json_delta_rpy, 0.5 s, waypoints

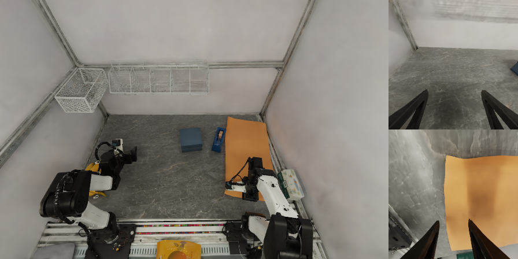R 160 -325 38, 7 1 -100, 98 -17 7, 53. L 392 312 98, 95 -3 -30, -2 -100 4, 92. Camera -120 -57 873, 64 -1 -77, -1 -100 0

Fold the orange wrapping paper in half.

{"right": {"position": {"x": -18.6, "y": 0.6, "z": -2.2}, "rotation": {"roll": -0.2, "pitch": 4.6, "yaw": 1.1}}}
